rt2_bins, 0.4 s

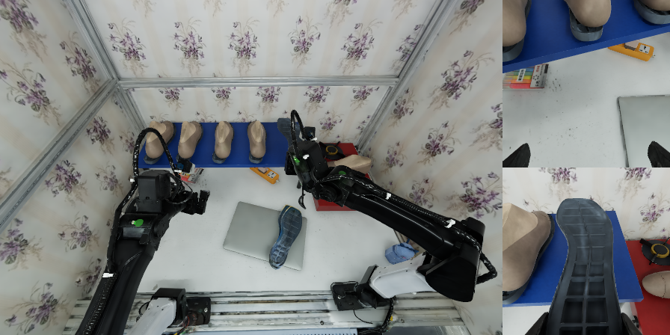R 377 -113 302, 90 -8 -42, -10 -99 -3, 54. L 294 231 254, 74 -29 -60, -36 -93 1, 94. Camera -74 83 789, 64 -6 -76, -8 -100 1

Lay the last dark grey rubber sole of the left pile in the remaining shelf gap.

0 128 128 128 127 128 128 220 128 128 128 127 128 128 1
